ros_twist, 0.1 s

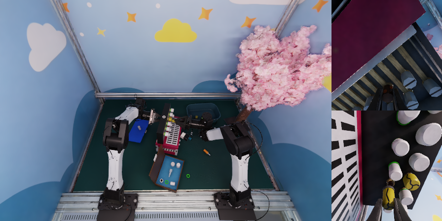R 411 -14 161, 19 98 1, -13 2 99, 18. L 428 66 164, -11 -98 -15, 75 -18 64, 16. Camera -131 65 903, 65 -1 -76, -1 -100 1

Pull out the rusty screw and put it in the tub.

right_twist: {linear: {x: 0.000, y: -0.001, z: -0.003}, angular: {x: 0.00, y: 0.03, z: 0.00}}
right_gripper: {position: 0.000}
left_twist: {linear: {x: 0.000, y: 0.000, z: 0.000}, angular: {x: 0.00, y: 0.00, z: 0.00}}
left_gripper: {position: 0.010}
